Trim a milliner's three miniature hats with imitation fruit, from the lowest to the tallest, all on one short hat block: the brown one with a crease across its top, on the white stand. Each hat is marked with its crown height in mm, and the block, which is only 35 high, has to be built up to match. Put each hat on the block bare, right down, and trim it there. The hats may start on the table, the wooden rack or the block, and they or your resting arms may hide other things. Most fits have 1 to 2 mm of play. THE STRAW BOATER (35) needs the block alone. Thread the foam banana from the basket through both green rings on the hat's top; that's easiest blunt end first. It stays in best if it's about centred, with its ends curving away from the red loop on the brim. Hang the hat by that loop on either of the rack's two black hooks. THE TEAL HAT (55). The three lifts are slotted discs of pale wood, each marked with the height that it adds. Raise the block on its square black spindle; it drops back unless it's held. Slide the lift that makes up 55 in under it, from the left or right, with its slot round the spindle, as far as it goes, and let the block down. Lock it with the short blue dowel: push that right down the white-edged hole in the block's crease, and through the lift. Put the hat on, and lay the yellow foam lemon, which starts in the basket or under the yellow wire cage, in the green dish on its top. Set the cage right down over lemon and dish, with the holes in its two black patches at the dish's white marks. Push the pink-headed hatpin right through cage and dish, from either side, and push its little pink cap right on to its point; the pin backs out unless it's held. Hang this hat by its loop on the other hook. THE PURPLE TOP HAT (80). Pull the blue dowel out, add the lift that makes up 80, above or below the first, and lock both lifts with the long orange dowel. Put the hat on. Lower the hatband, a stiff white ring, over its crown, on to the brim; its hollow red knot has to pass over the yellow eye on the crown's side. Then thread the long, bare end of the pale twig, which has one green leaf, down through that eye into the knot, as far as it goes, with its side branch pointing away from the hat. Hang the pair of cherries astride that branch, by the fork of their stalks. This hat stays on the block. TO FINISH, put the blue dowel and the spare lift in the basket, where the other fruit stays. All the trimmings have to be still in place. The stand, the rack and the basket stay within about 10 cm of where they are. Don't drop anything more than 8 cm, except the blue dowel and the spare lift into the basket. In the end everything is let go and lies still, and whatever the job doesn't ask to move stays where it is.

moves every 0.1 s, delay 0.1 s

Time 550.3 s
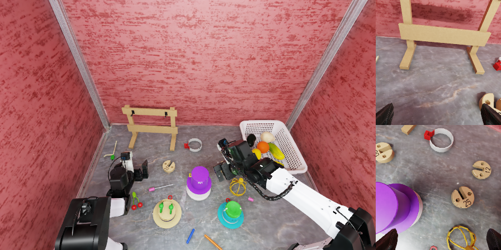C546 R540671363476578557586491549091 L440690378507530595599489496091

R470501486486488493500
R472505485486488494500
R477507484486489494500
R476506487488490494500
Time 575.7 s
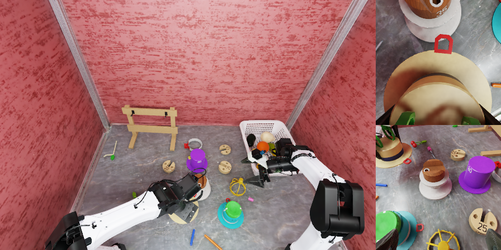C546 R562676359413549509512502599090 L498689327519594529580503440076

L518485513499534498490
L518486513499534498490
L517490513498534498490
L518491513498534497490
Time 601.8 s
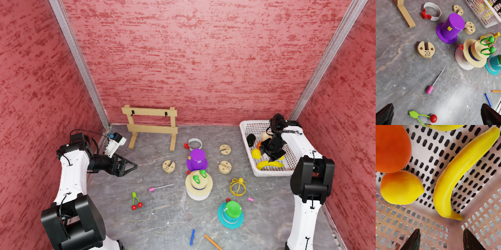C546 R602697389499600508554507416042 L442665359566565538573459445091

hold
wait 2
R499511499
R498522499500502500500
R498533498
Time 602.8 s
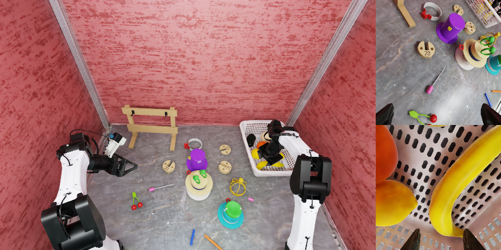C546 R602706389499600508551507414042 L442665359566565538573459445091

R497520500
R497518499
R497516498
R496515497
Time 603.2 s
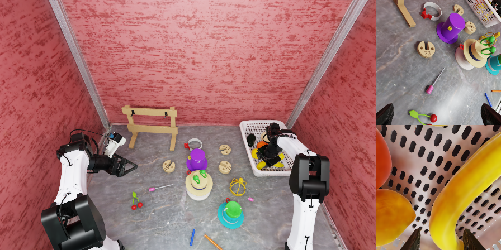C546 R602711390499600509551508414042 L442665359566565538573459445091

R496515496
R496516495
R496515495
R496512495
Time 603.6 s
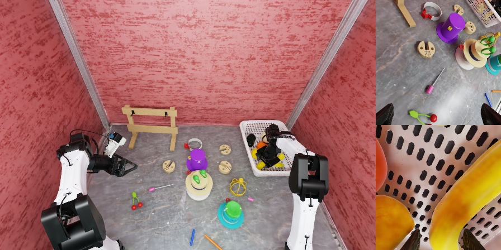C546 R603714391499600510551509414042 L442665359566565538573459445091

R496509495
R496507494
R496507493
R496505494
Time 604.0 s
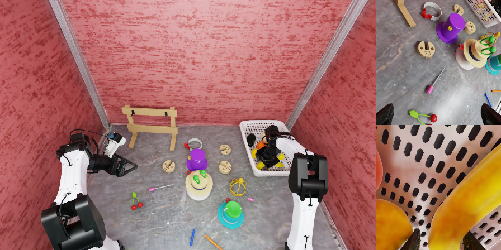C546 R602715391499600510551509414042 L442665359566565538573459445091

R497502497
R498500499
hold
hold
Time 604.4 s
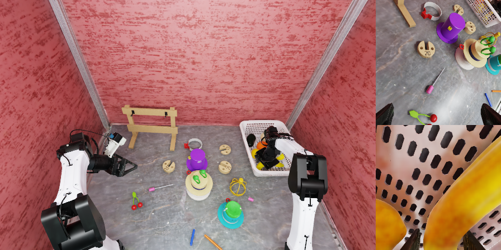C546 R602716390499600508551508414042 L442665359566565538573459445091

hold
R499500499500500500471
R499500499500500500471
R500500499500500500484
R500499500500500500491
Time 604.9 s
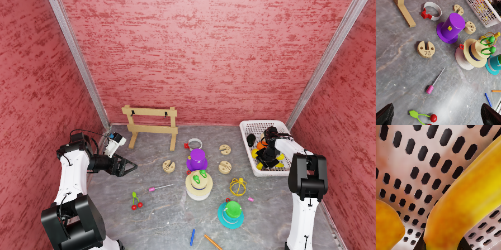C546 R602717389499600508551507414023 L442665359566565538573459445091

R500499500500500500491
R500499500500500500491
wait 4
R500486500
R500474500
R500459500
R500447502
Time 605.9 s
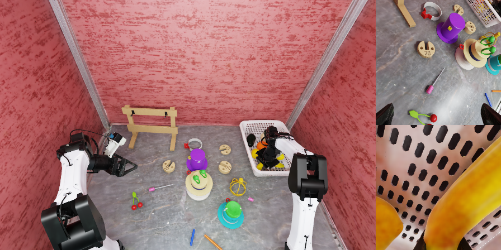C546 R602715389499600506551506414023 L442665359566565538573459445091

R500440501
R500436498
R496435493
R491436488502500500490
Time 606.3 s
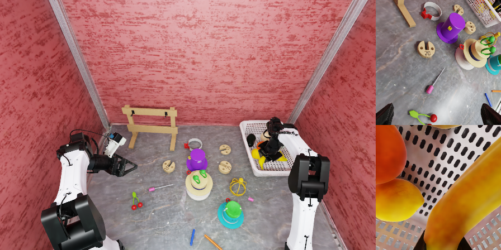C546 R601702391499600507551507414023 L442665359566565538573459445091

R477441479503500500490
R466445473504500500490
R461452471504500500490
R464460472504501500490
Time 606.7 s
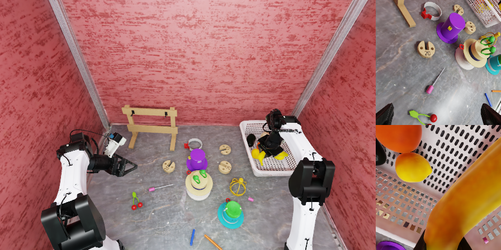C546 R593687386498600509553509415023 L442665359566565538573459445091

R469467475503502500490
R482478482502503500490
R481480482503501500490
R478481479503499500490
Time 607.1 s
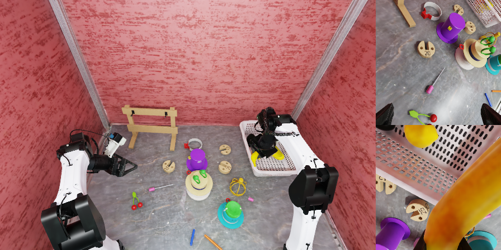C546 R582679380497599511554511416023 L442665359566565538573459445091

R470479476504497500490
R477479483505498500490
R477482483504497500490
R477487481503496499490
